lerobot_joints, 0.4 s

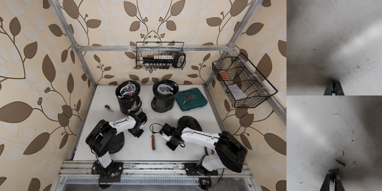R joints 49 87 43 -47 0 2, 146 -134 13, 0 0 -100, 73 -68 0, 6. L joints -40 100 58 -49 0 -1, 224 125 13, 0 0 -100, -61 -79 0, 4. Camera -97 55 909, 61 2 -79, 1 -100 -2
{"right_j1.pos": 49.2, "right_j2.pos": 86.9, "right_j3.pos": 43.3, "right_j4.pos": -46.9, "right_j5.pos": 0.4, "right_j6.pos": 2.4, "right_grip.pos": 6, "left_j1.pos": -39.7, "left_j2.pos": 99.6, "left_j3.pos": 57.6, "left_j4.pos": -49.4, "left_j5.pos": 0.2, "left_j6.pos": -1.4, "left_grip.pos": 5}

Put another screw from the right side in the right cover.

{"right_j1.pos": 47.8, "right_j2.pos": 83.8, "right_j3.pos": 46.7, "right_j4.pos": -53.9, "right_j5.pos": 0.7, "right_j6.pos": 2.4, "right_grip.pos": 0, "left_j1.pos": -39.0, "left_j2.pos": 96.8, "left_j3.pos": 59.8, "left_j4.pos": -54.4, "left_j5.pos": 0.2, "left_j6.pos": -1.3, "left_grip.pos": 0}
